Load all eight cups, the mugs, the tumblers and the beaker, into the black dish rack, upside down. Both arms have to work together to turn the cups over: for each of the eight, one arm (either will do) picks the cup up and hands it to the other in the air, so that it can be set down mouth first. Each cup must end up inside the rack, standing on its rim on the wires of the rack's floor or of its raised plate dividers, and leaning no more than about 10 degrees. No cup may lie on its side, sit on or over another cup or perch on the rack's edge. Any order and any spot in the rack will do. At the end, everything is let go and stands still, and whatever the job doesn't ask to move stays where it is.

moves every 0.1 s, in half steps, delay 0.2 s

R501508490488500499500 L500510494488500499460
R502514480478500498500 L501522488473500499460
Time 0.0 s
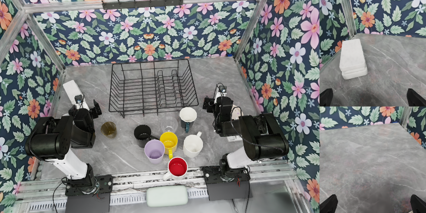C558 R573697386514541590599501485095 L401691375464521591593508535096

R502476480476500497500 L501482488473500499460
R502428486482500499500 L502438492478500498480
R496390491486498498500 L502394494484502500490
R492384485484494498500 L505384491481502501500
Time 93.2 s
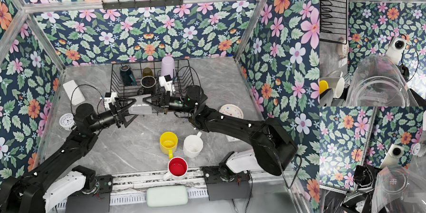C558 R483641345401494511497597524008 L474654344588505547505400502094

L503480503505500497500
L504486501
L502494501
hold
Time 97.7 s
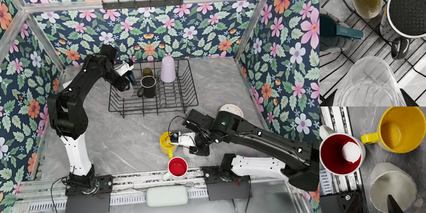C558 R531681311474597506510497599036 L452680397526592530572502431072

R520510489493502488500 L504506499
R518510488493502488500 L504498493
R518510488493502488500 L503500490
R515510490493502488500 L501500488
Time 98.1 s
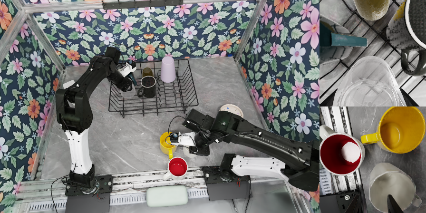C558 R531681311475597506509496599036 L453687402526592530572502430072

R512508493494502490500 L501500488
R507506496495502495500 L500504485494502500490
R504502499 L500506485494502500490
L499504487
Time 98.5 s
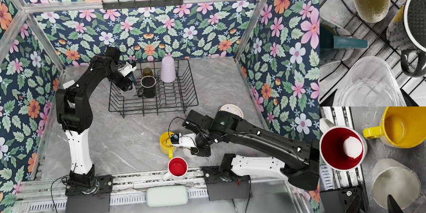C558 R533682310479598504509498600036 L453686402526592530572503430072

L499504489
L500502492
L501502496
hold
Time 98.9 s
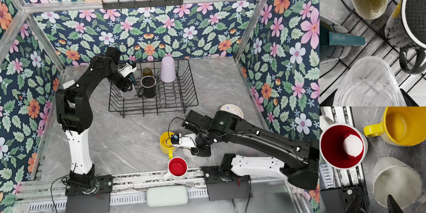C558 R534682309480598503509499600036 L453686401526592528571502430072

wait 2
R491510502503500505500 L497508510502502499490
R484520506504500507500 L495518519504504499490
R484540506504500507500 L493528523
R488560505503502505500 L493538525
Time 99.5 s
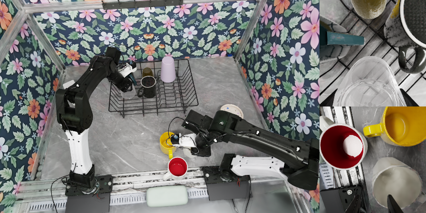C558 R533682310479598504509498600036 L453686400526592528571501429072

R493566502 L492538521
R493564502501500502500 L490534514500500500490
R496552501 L490526512
R501544498500500500500 L491522510
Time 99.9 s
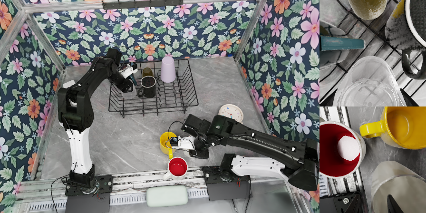C558 R533690310479598504510498599036 L454690402527592528569502428072

R501530496 L490520507
R503518497 L490520507
R503512497 L489516509
R503512497 L491512510
